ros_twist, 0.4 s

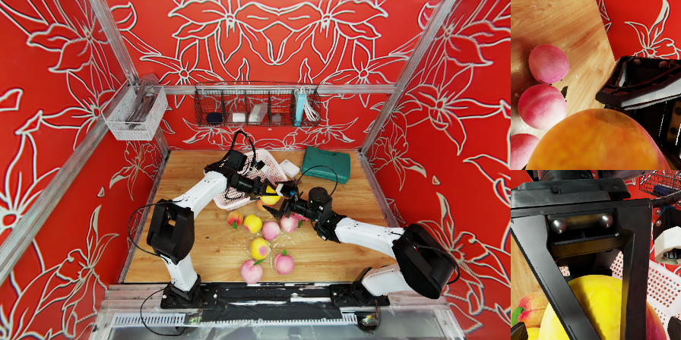R 299 6 211, 52 84 -14, 84 -48 24, 98. L 302 8 208, -12 -89 -45, -34 -39 86, 75. Camera -132 74 869, 65 -1 -76, -1 -100 0

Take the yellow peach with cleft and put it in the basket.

right_twist: {linear: {x: 0.001, y: 0.002, z: -0.002}, angular: {x: 0.00, y: 0.00, z: 0.00}}
right_gripper: {position: 0.098}
left_twist: {linear: {x: 0.000, y: 0.000, z: 0.000}, angular: {x: 0.00, y: 0.00, z: 0.00}}
left_gripper: {position: 0.035}
